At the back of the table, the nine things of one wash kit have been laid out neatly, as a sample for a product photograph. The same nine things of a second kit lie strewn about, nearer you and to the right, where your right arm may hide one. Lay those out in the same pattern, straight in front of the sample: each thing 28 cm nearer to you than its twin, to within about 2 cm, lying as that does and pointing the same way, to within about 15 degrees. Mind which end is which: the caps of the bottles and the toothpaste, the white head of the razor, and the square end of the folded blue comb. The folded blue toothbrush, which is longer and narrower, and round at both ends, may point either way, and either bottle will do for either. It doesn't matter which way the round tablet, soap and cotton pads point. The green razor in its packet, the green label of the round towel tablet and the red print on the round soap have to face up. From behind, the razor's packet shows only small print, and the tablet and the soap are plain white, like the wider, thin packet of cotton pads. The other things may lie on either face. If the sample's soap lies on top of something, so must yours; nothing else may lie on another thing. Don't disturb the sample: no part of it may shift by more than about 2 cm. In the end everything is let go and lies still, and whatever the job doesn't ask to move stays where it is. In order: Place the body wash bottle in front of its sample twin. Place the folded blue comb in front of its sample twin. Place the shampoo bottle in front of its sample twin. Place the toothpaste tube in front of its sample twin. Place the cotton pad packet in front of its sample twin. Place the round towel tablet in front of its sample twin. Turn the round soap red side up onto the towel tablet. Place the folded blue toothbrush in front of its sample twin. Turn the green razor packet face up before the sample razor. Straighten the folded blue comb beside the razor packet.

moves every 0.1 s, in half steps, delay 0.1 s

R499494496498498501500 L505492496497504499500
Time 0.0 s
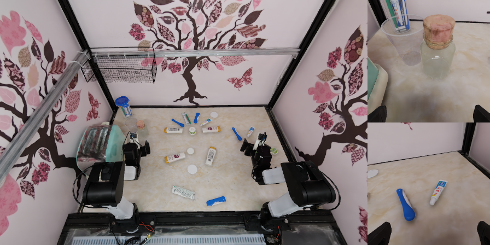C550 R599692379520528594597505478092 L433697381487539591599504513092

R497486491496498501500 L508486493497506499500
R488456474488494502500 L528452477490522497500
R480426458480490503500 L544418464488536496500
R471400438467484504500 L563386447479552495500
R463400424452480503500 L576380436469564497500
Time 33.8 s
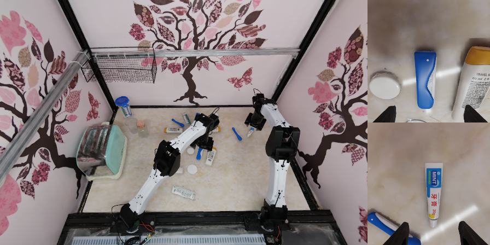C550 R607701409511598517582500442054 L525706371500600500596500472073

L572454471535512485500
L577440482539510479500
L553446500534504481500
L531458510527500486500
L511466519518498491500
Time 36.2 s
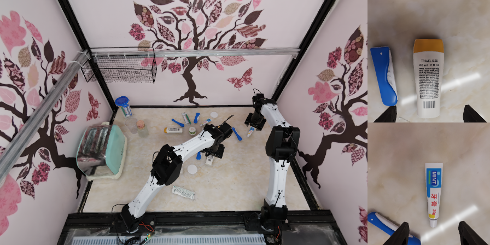C550 R607701409511598517582500442054 L538701365508598519593499464070

L504566516
L504570518499498503500
L505576513
L503572509
L500570504496500506500
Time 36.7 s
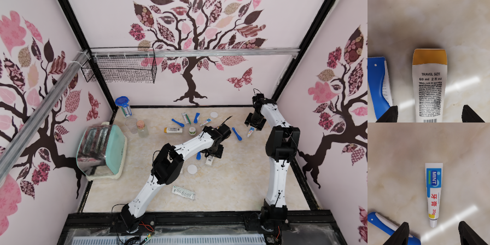C550 R607701409511598517582500442054 L539706367510597521594498465068

L496560501496500506500
L496552500496500506500
L495546498496500506500
L494544496494500507500
L493544494495500508500
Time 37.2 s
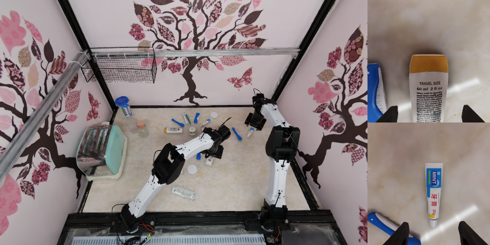C550 R607701409511598517582500442054 L539709368511597522594498465068

L494544496495500508500
L494540496494500507500
L494528496496500506500
L497508499
hold
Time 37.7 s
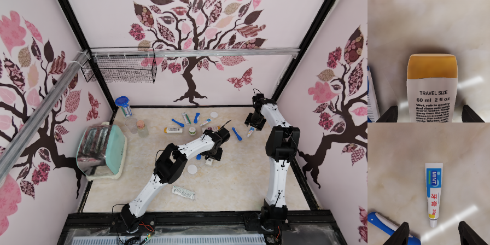C550 R607701409511598517582500442054 L539714368508598519594500465068

hold
L498500501500500500460
L500500500500500500460
L499500498500500500475
L499500498500500500485
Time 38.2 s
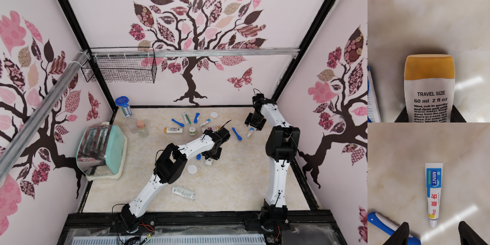C550 R607701409511598517582500442054 L539714368508598519594500465040

L499500498500500500485
L497500499500500500485
L497488499
L497476499
L497452499
L497430499
L501420502
L501424502
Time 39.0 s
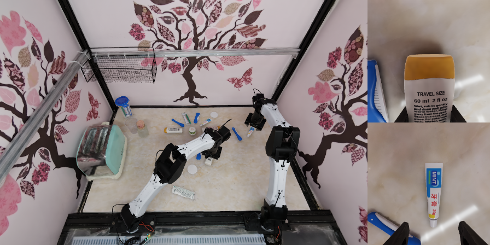C550 R607701409511598517582500442054 L538710367507598519594500465040

L497446497
L495462498
L496474500
L498476501
L501476504
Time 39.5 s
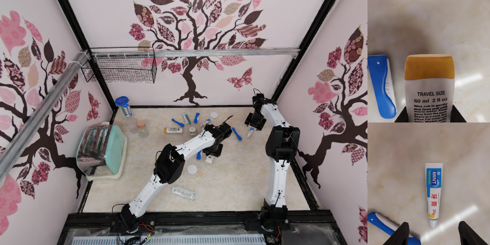C550 R607701409511598517582500442054 L538705367506598518594501465040

L504474505
L504476505
L503480503
L501488502
L502488499
